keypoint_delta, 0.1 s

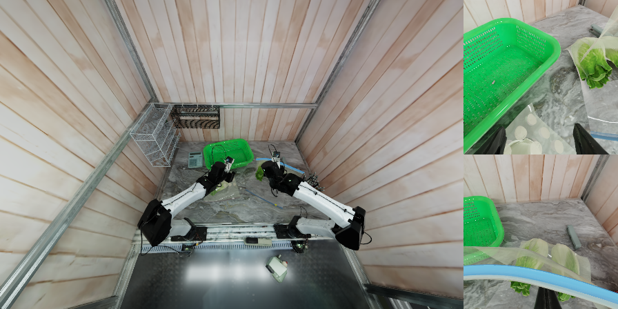R 244 632 440, 20 46 86, 98 -7 -19, 0. L -3 706 452, 48 52 71, 83 0 -56, 64. Camera 886, 0 77 63, 100 0 0

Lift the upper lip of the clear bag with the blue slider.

R498490504494492505494494505 L500500500504500498496500503
